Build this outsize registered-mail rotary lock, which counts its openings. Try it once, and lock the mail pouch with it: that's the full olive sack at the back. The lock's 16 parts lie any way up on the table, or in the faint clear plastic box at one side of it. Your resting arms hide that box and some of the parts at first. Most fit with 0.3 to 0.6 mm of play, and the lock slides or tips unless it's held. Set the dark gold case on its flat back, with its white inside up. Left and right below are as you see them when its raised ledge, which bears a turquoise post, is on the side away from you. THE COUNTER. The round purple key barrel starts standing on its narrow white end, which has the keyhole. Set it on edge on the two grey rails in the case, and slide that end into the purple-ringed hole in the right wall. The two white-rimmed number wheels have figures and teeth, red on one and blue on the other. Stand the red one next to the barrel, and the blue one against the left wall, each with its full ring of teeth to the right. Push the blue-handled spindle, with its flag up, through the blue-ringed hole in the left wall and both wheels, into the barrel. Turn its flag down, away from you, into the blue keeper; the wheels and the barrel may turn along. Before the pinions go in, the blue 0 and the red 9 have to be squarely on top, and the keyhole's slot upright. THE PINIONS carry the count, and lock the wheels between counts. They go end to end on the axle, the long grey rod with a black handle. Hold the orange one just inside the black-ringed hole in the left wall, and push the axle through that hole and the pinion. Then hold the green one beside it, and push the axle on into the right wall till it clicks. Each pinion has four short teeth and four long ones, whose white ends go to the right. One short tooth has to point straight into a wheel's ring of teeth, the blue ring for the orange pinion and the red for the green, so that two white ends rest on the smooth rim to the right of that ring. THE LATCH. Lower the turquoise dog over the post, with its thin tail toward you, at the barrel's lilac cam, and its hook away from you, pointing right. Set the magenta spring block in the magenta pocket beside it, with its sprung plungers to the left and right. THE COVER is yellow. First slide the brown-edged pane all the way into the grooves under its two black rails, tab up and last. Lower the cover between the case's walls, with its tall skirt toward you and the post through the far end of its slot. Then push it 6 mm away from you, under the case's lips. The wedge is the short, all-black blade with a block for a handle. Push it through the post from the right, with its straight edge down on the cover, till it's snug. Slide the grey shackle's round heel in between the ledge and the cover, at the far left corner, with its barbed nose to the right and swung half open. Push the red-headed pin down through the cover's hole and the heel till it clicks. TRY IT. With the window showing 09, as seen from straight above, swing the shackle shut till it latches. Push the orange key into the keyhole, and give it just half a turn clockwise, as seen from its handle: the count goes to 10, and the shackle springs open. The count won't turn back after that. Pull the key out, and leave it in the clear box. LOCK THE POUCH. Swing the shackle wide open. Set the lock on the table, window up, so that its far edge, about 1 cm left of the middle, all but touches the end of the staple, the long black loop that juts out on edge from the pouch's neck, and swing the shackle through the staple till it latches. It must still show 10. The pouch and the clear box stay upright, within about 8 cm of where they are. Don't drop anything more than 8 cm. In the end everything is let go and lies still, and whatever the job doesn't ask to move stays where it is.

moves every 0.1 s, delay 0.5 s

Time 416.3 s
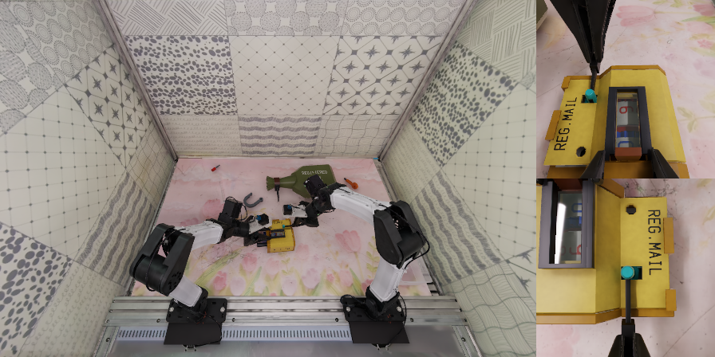C551 R526707352450586494491501600008 L499704340586551508508502400034

R494501500 L487530489490497511490
R494501499 L487530489490497511490
R494501499 L487530489490497511490
R494501499 L487530489490497511490
R494501499 L487530489490497510490
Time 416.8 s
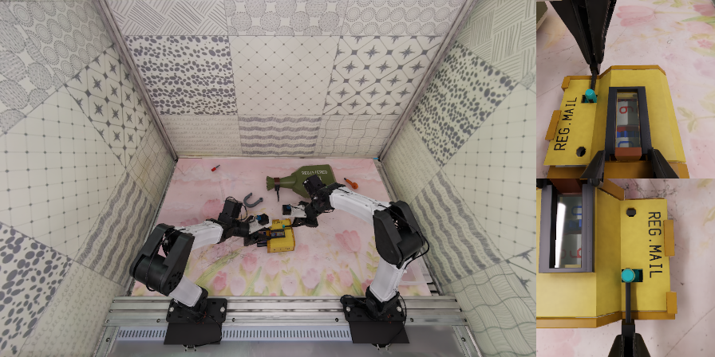C551 R526707352451587494492502600008 L499704340586551508508502400034

R494501499 L487530489490497511490
R495501499 L487530489490497511490
R496501499 L487530489490497511490
R497501499 L487530489490497511490
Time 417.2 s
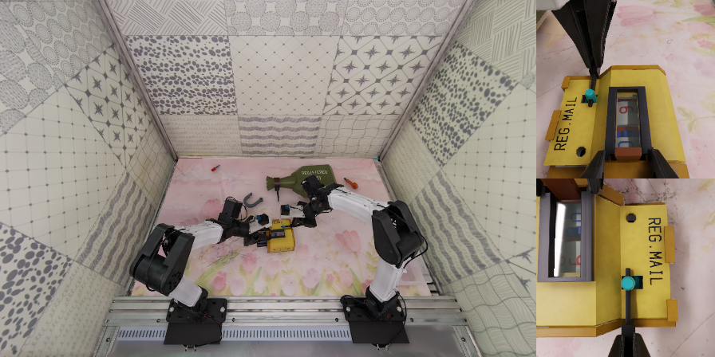C551 R524707352451587495492502600008 L499704340586551508508502400034

R498501499 L487530489490497511490
R498500500 L487530489490497510490
R498500499 L487530489490497511490
L487530489490497511490
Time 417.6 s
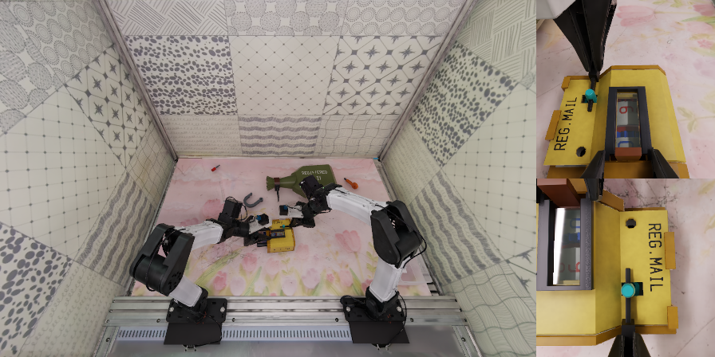C551 R523707352451587495492502600008 L499704340586551508508502400034

L487530489490497511490
L487530489490497511490
R494498499501498503493 L487530489490497511490
R489495499501497505493 L487530489490497511490
R484494498501496507493 L487530489490497511490
R481492498502495509493 L487530489490497511490
R479491498502495510493 L487530489490497510490
R479491498502495510493 L487530489490497511490
R476490497502494511493 L487530489490497511490
R473489497502493512493 L487530489490497511490
R471487497503493514493 L487530489490497510490
R468486496503492515493 L487530489490497511490
R468486496503492515493 L487530489490497511490
R468486497503492515493 L487530489490497510490
R468486497503492515493 L487530489490497510490
R468486497503492515493 L487530489490497510490
R469486496503493515493 L487530489490497510490
R469487496503493515493 L487530489490497510490
R469487497503493515493 L487530490490497511490
R469486496503493515493 L487530490490497511490
R469487496503492515493 L487530490490497510490
R469487496503492515493 L487530489490497510490
R475489497502494512493 L487530489490497510490
R480491498502495509493 L487530490490497510490
R484493498501496508493 L487530490490497510490
R484493498501496508493 L487530489490497510490
R487494498501497506493 L487530490490497511490
R490495499501498505493 L487530490490497511490
R492497499500498504493 L487530490490497510490
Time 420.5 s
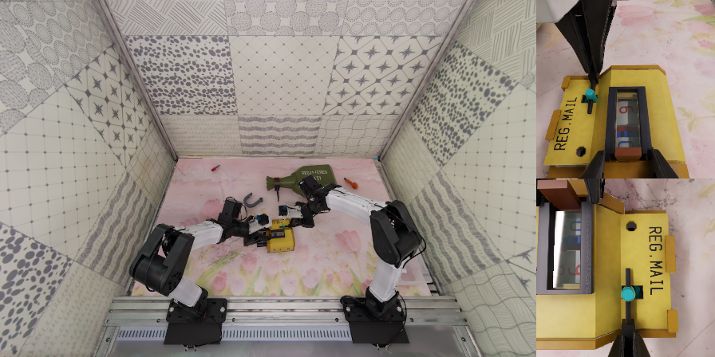C551 R523707352451587495491501600008 L499704340585551508508501400034

R495498499500499502493 L487530489490497510490
R498499499500499501493 L487530489490497510490
R499499499 L487530489490497510490
R499499499500500501514 L487530489490497510490
R499499499500500501506 L487530489490497510490
R499499499 L487530489490497510490
L487530490490497510490
L487530490490497511490
L487530490490497511490
L487530489490497510490
L487530489490497510490
L487530489490497510490
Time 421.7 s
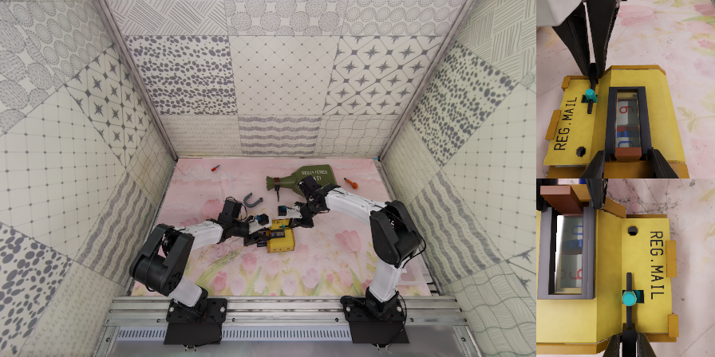C551 R522707351451587495490500600014 L499704340585551508508501400034

L487530490490497510490
L487530489490497510490
L487530489490497510490
L487530490490497510490
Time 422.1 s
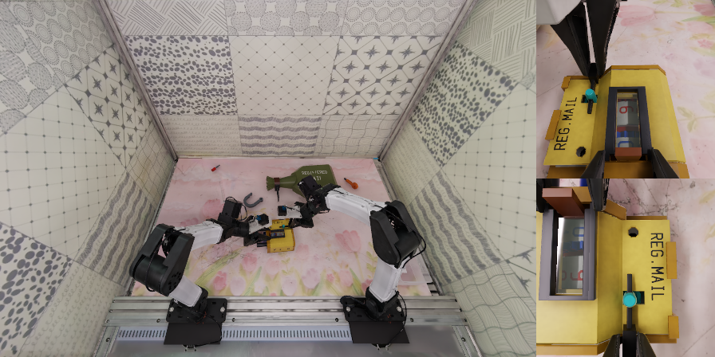C551 R521707351450586495490501600014 L499704340585551508508501400034

L487530490490497510490
L487530490490497510490
L487530490490497511490
L487530490490497511490
L493515495495499505490
L500499500500500500490
L499500500500500500514
L499501500500500501514
L499501500500500501513
L499501503
L499500503
L499501503
L499501503
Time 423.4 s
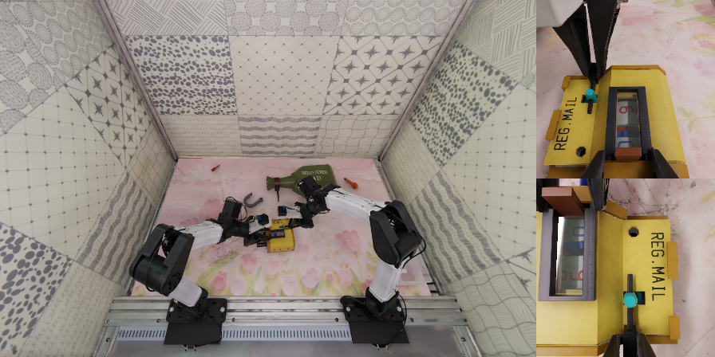C551 R521707351450586495490501600014 L499704339585552507509499400046

L499500503
L499500503
L499500503
L499500503
L499501503
L499500503
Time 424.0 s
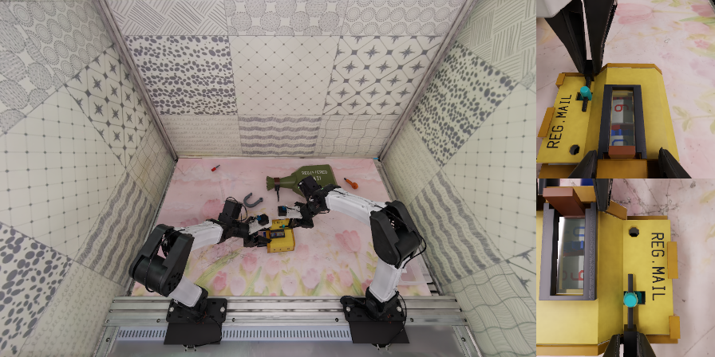C551 R521707351450586495490500600014 L499704339585552507509498400046

L500501503
L500501502
L500500502
L500501502
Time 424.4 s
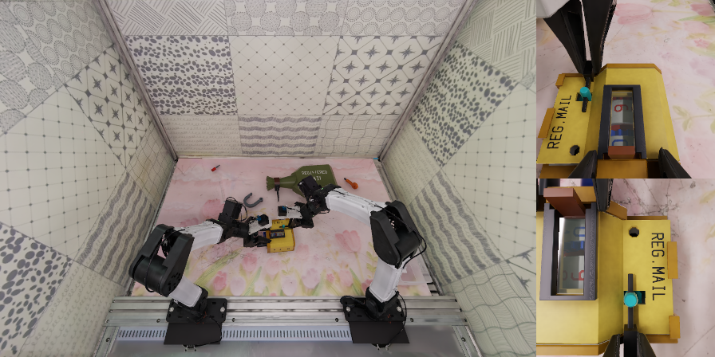C551 R522707351450586495490500600014 L499704338585552506508499400046

L500500502
L500500502
L500500502
L500500502
L500500502
L500500502
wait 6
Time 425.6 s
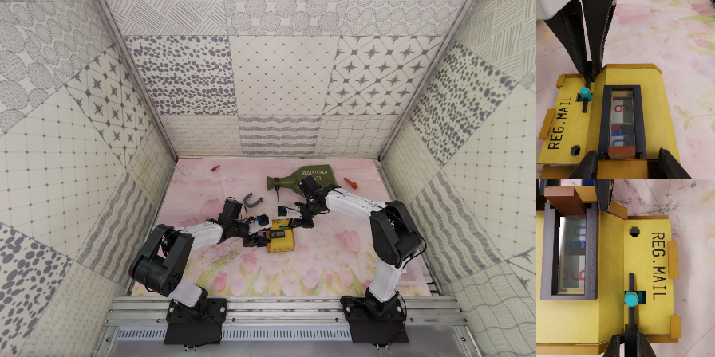C551 R522707351450586495490501600014 L499704339585552507508500400047

R502496501 L495497500
R505492502 L490494500
R512481502500501500500 L481483498499499501500
R519471503499503500500 L472471497
R520474501497509501500 L478460504496496505500
R519483497494514502500 L488455510492494508500
R512495494494512501500 L496469505491496507500
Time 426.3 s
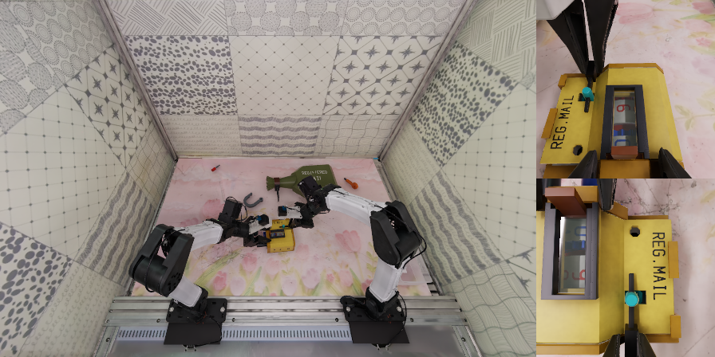C551 R522707351450587495491501600014 L499704339585553507508501400047

R513503491491515501500 L495483508488492510474
R514504492489518502500 L493495513484489513474
R517502494489522503500 L492498527484486515486
R517499497490524504500 L491501535484484516500
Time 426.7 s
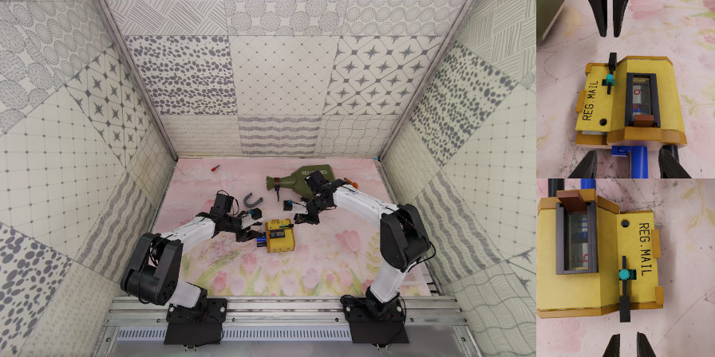C551 R527698353449586499498500600014 L491694345581558513515502401047

R510499499493518504500 L492505520487488512500
R508500499493517504500 L492509519487488512500
R509500500492518504500 L492511522488487512500
R508501500493516504500 L496508521490489510500
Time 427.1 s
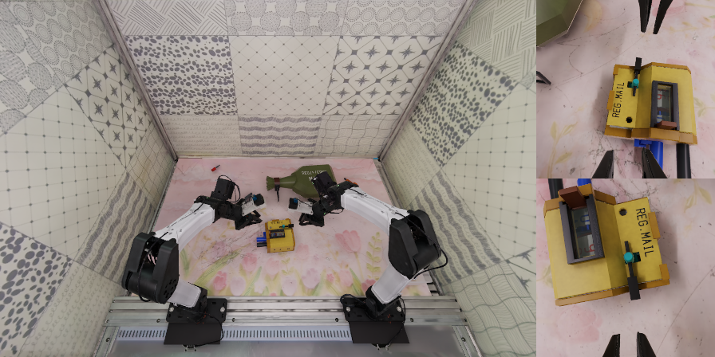C551 R533698349448586499515510598014 L489689353571569516525497403022

R509500500494517504500 L495512523491488510500
R509500499493517504500 L494515524491487512500
R509500499494515504500 L496514523492489510500
R510499501494516504500 L496519524493488511500
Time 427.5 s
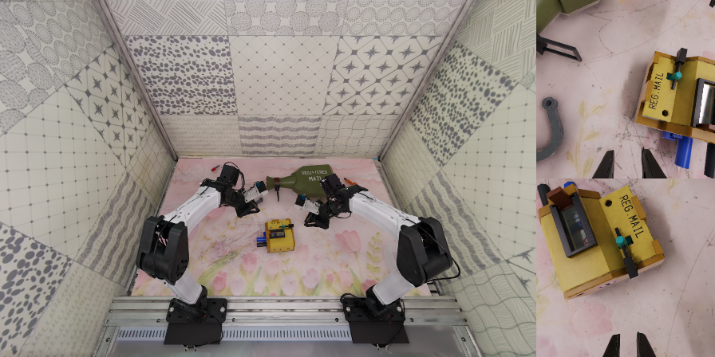C551 R537697348446584502533518593014 L486691363557580517538492408022

R510500500493517505500 L495523523493487512500
R509501500494516504500 L496521522494488511500
R509501500494516505500 L497528518494488510500
R509500500494515505500 L496534513495488510500
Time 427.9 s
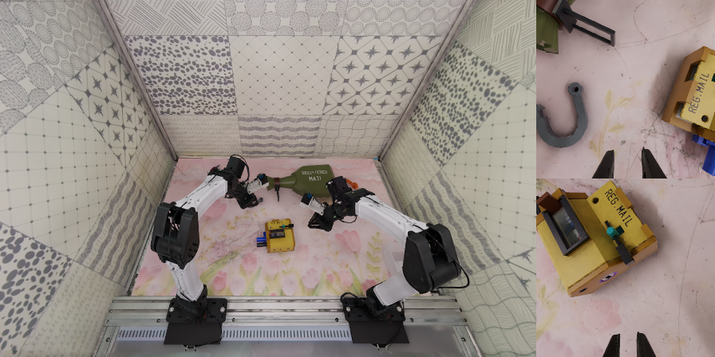C551 R540696346445583506547525585014 L484695374544588518549493413022

R509500500494515505500 L498537512496488510500
R506500502496511504500 L501526509497491506500
R507500501495514504500 L503511508500494502500
R511500500493517505500 L504498506502496499500
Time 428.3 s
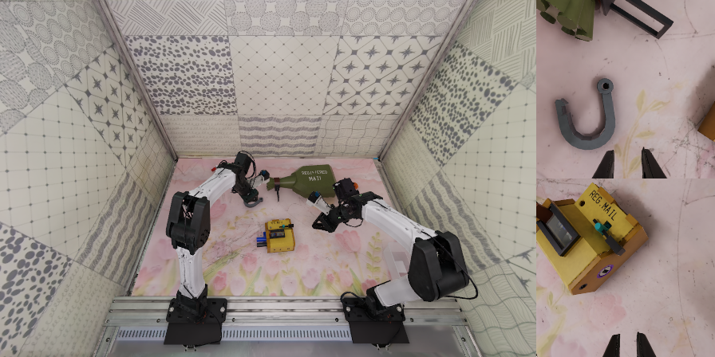C551 R544696345444582509559532574014 L482703382529594518559497419022

R515500498491521506500 L506494505502497497500
R516499498491523507500 L507495504501498497500
R514500498490521507500 L507495503501498496500
R512500499491519507500 L507496502501499497500
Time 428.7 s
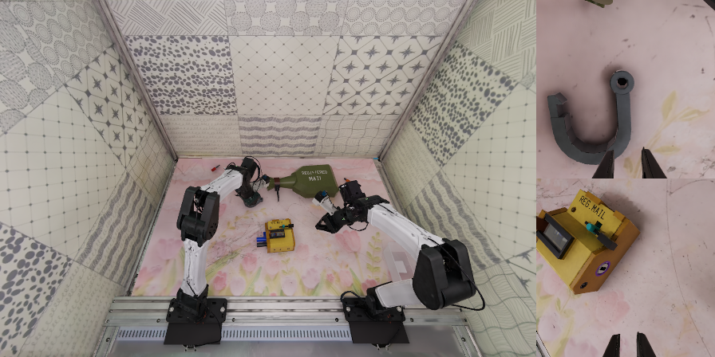C551 R547695344442581513567538564014 L480714383517597514565499424022

R510501500492516506500 L505498500
R506502500494511504500 L505499499
R505502500495509504500 L503499499
R506502500495509504500 L502499499
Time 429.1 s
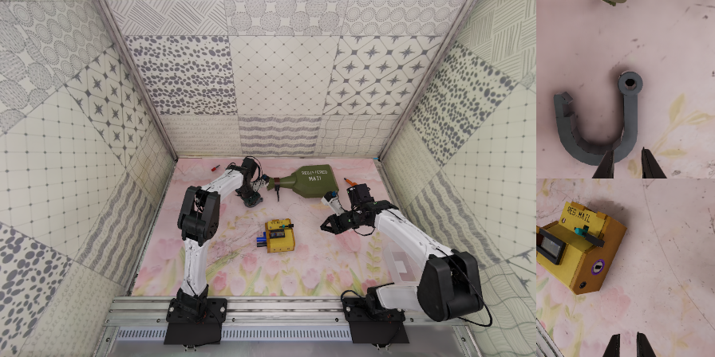C551 R552694342441579518577546544014 L480713385517597516567501426022

R508503498495511504500
R508502498495511504500
R506503499496508503500
R503503501497505502500
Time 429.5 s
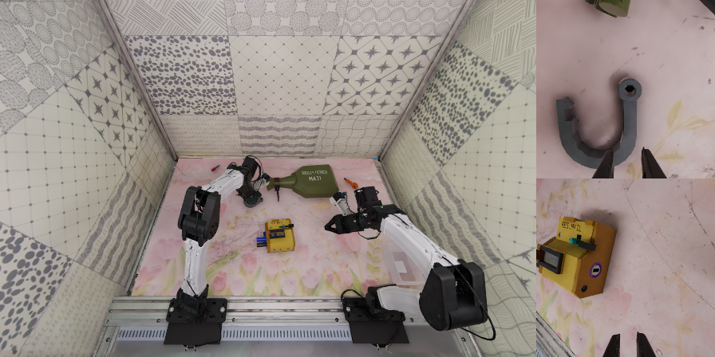C551 R555693342441577522579552531014 L481713385518597517568500426022

R501505501497502501500
R500505500
R501505500
R501505501
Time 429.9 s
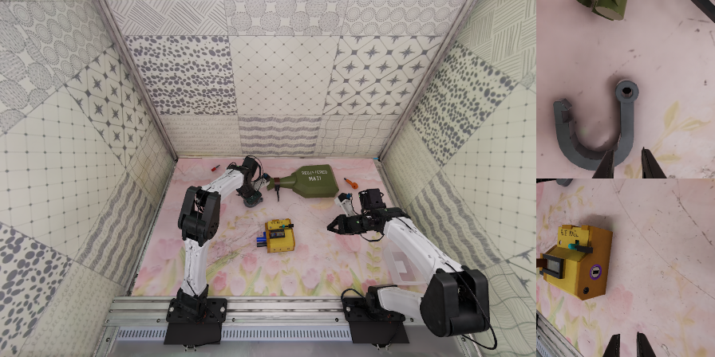C551 R557692341440576525580556520014 L481713385519597516567499426022

R501505501
R500505501
R500504501
R500502501
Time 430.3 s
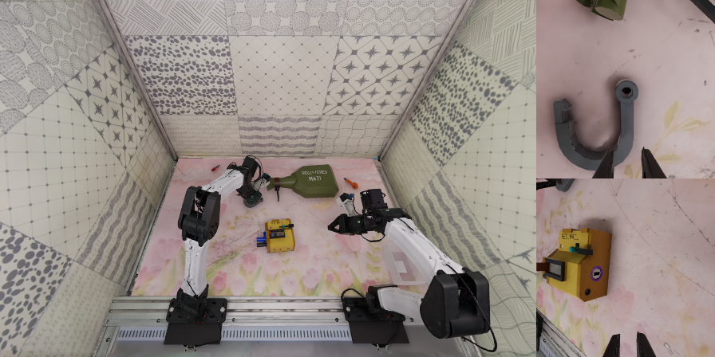C551 R557692341440576525580557518014 L481712385519597516567499426022

hold
R500499502
R500499502
hold
hold
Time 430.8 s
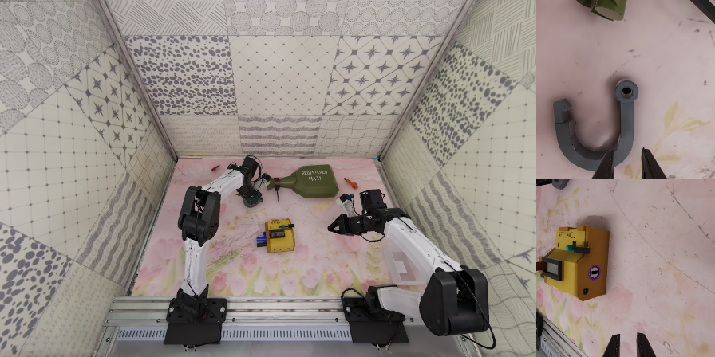C551 R558694340440577523580558517014 L481712385519597516567499426022

hold
hold
L501506501
L502512502
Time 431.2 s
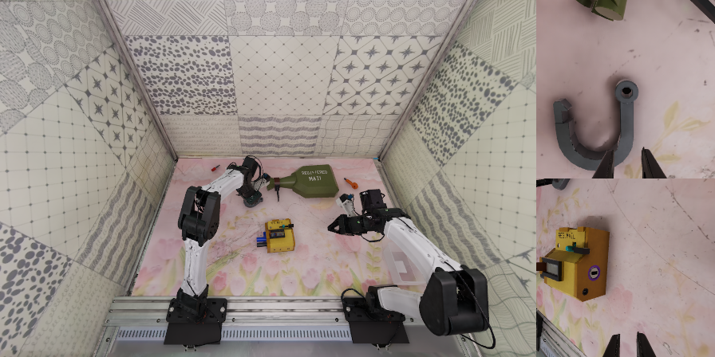C551 R558693341440576524580558517014 L481712385519597516567499426022

L503516502
L503519501
L503518501
L502520500
L501522499
L501524499497499501500
L501524498497499502500
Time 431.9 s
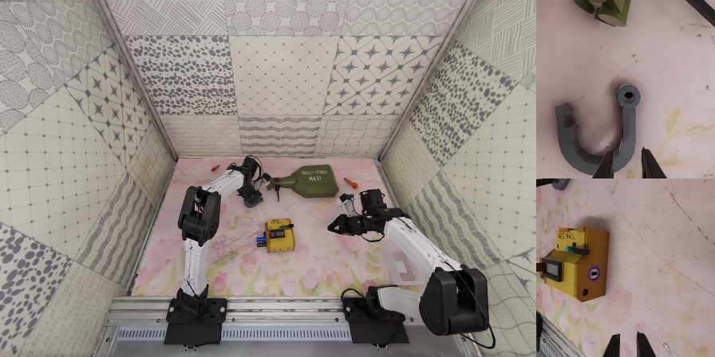C551 R558693341440576524580558517014 L482713386520596519567501426022

L501523498497499502500
L501522498497500502500
L499520498497499502500
L498519498496499502500
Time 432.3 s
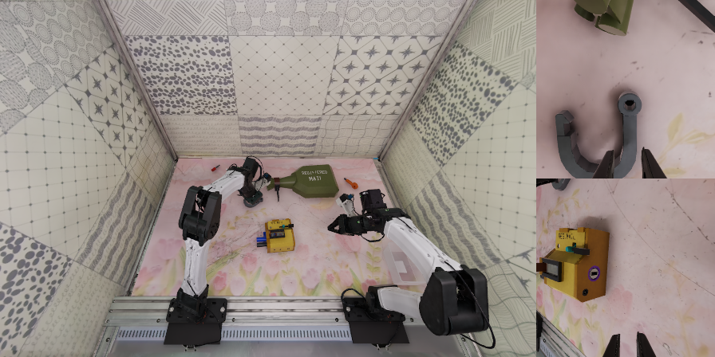C551 R558693341440576524580558517014 L483714387520596520567501426022

L498518497496499502500
L498517497496499502500
L498516497497499502500
L498515498497499502500
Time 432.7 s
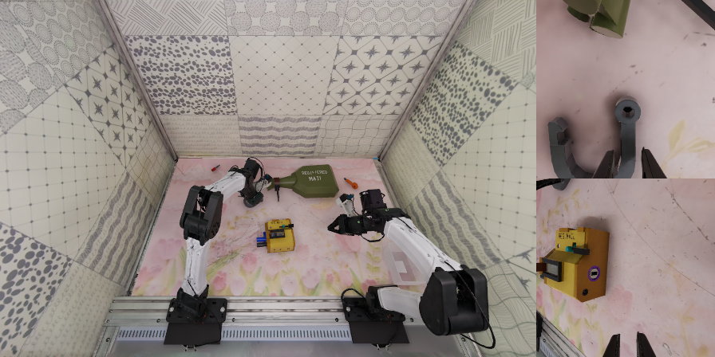C551 R558693341440576524580558517014 L484716387520596520567501426022

L498514498497499502500
L498510498
L499503499
hold
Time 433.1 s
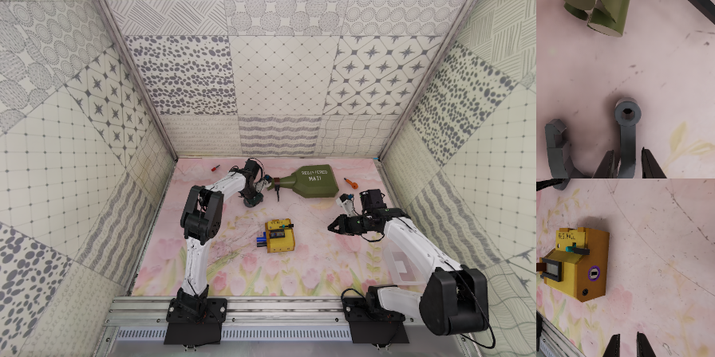C551 R558693341440576524580558517014 L483717387520596519567501426022

hold
hold
hold
hold
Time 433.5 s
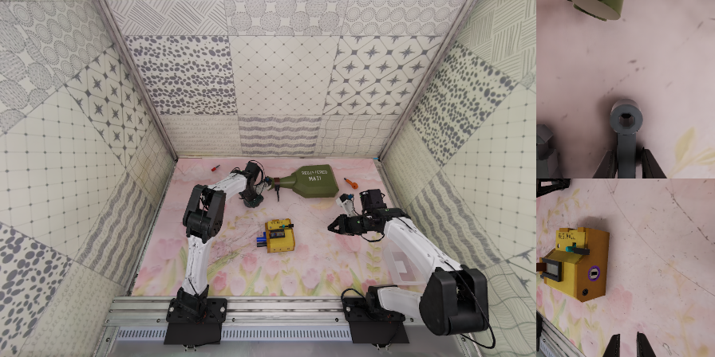C551 R558693341440576524580558517014 L483721386519597517568500426022

L500499500500501499478
L500498500500501499478
L500499500500501499488
L500499500500500499488
L500499500500500499488
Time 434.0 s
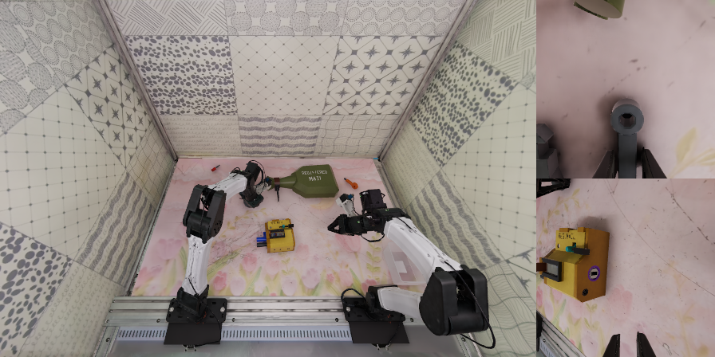C551 R558693341440576524580558517014 L483721386518597517568500427022

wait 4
L500495500
L500491500
L500477499
L500462499
L501460494501508501490
L502462490502515501490
L501471483502522501490
L501478479502525502490
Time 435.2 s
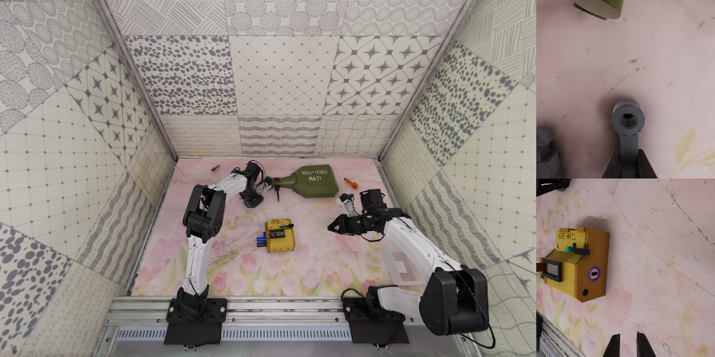C551 R558693341440576524580558517014 L483721386518597516568499427012

L502482476501528502490
L502485473501529502490
L503486473501530501490
L503487472501530500490
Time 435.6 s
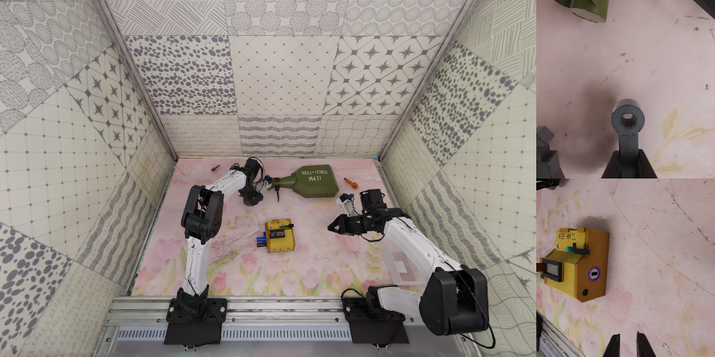C551 R558693341440576524580558517014 L483715384518597514563499422012

L503486473501530500490
L503486473501531499490
L503486472501531499490
L503487471501531498490
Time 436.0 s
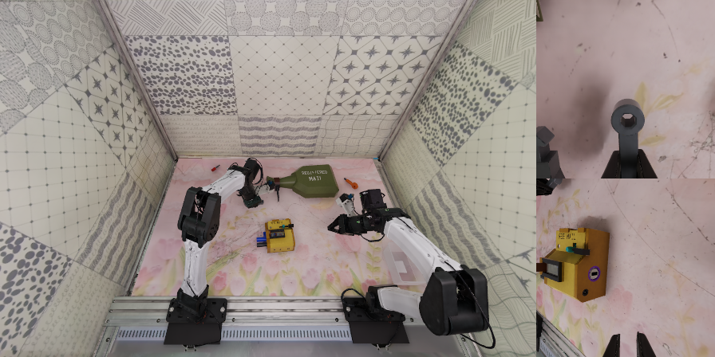C551 R558693341440576524580558517014 L483712377519598508538500408012

L503487471500531498490
L503487471500531497490
L503488472500529497490
L502489472500527497490
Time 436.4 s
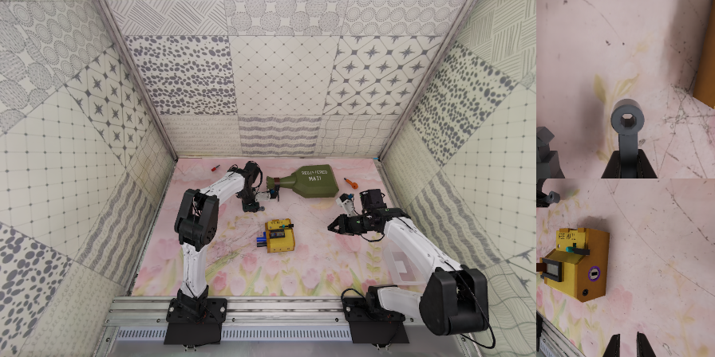C551 R558693341440576524580558517014 L483711370521598502511500401012

L502489478500520497490
L503494484500513498490
L503498489500508498490
L504500491499505498490
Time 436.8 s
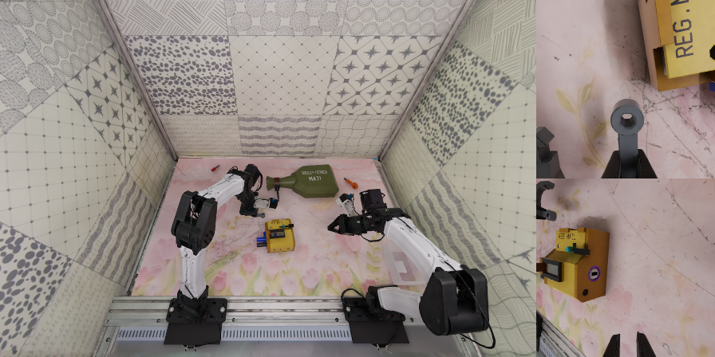C551 R558693341440576524580558517014 L484710363522598496483500401012

L505500494500503498490
L506501497501502498490
L506503496
L506501497
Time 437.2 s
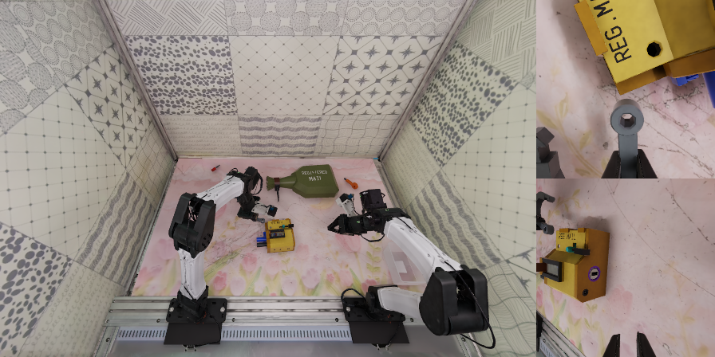C551 R558693341440576524580558517014 L484710358522597492468499405012

L505499498
L504497498
L503497498
L503497497
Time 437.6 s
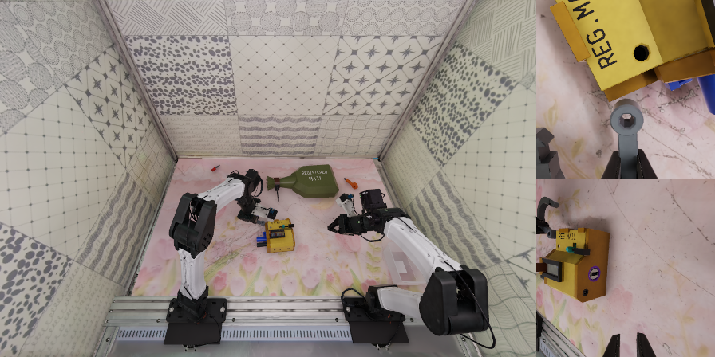C551 R558693341440576524580558517014 L484712357522597492467499406012

L503497497
L503497497
L502497497
L501497498
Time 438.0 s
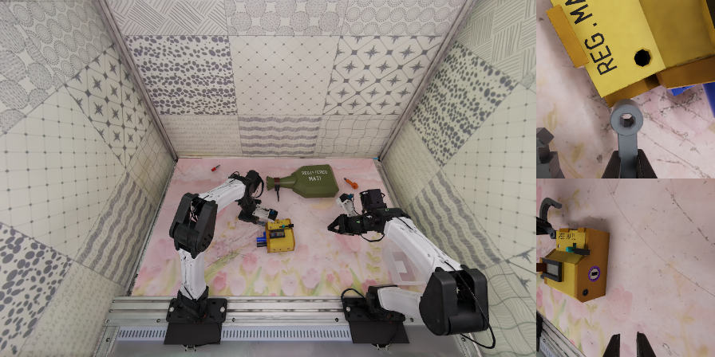C551 R558693341440576524580558517014 L485712358522597492466500406012

L499497499
L499498499
L499498499
L499498499
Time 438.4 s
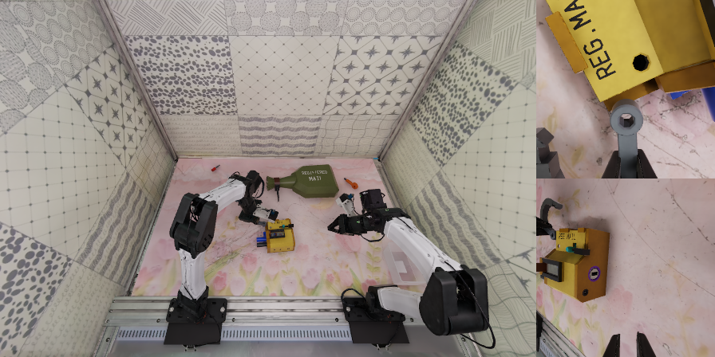C551 R558693341440576524580558517014 L486712357523597492466500406012

hold
hold
hold
hold
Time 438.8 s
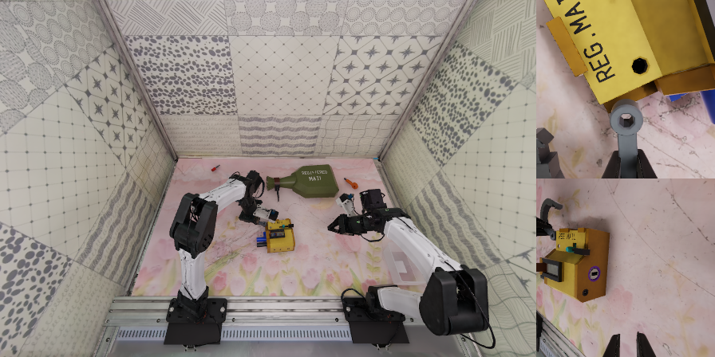C551 R558693341440576524580558517014 L486712357523597492466500406012

hold
hold
L500501500
L501502499
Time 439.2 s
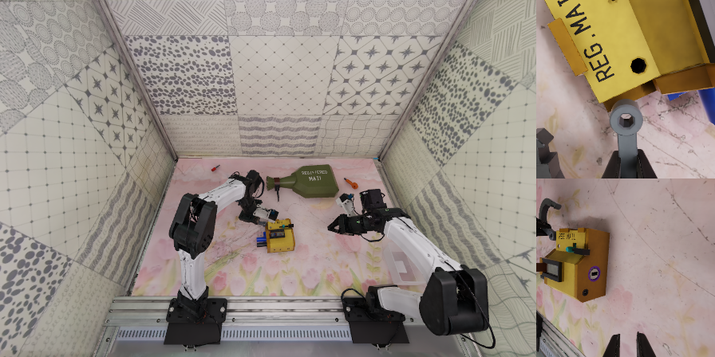C551 R558693341440576524580558517014 L486712357523597492466500406012

L502503499500502500490
L503503499500504501490
L503504500500504500490
L504505500500503500490
L503505501
L502505501
L502505501
L502505501
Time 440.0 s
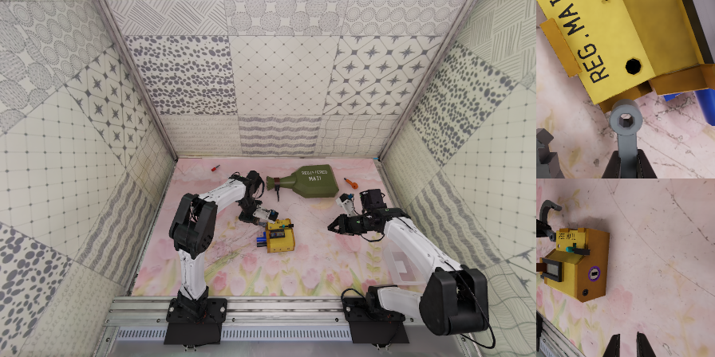C551 R558693341440576524580558517014 L486712356523597491464500407012

L503504500
L504504500
L505504499
L505504499
L505504500
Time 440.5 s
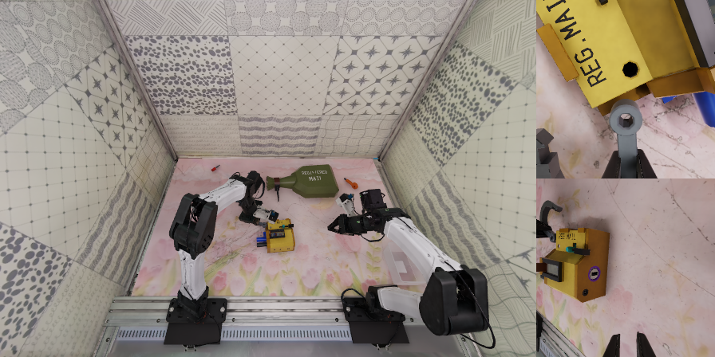C551 R558693341440576524580558517014 L486712356523597491464500407012

L504504500
L504504500
L505504499
L507504499
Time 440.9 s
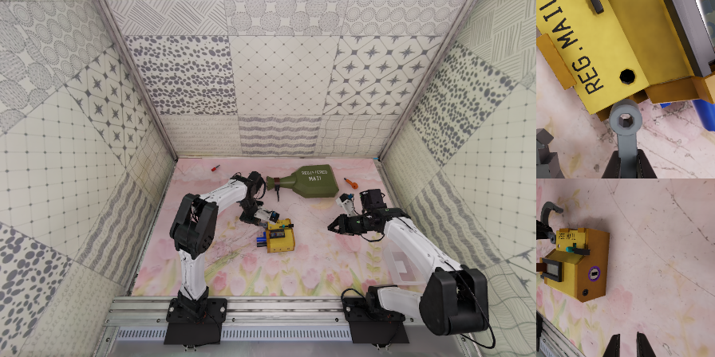C551 R558693341440576524580558517014 L487712355523597491462500407012

L508504498
L509504498
L510504497
L511504497
L512504496
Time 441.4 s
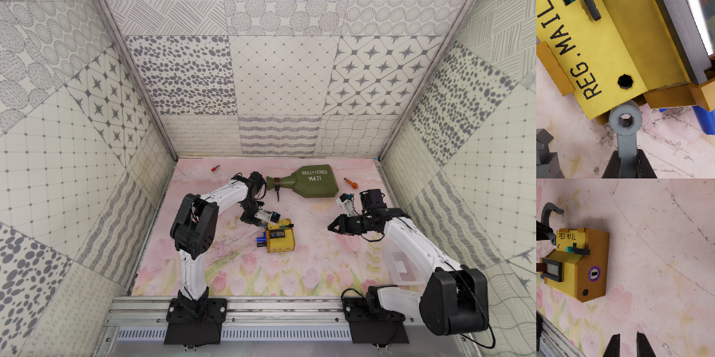C551 R558693341440576524580558517014 L487712355522597491462500408012

L513503497
L513502497
L514502498
L514502498
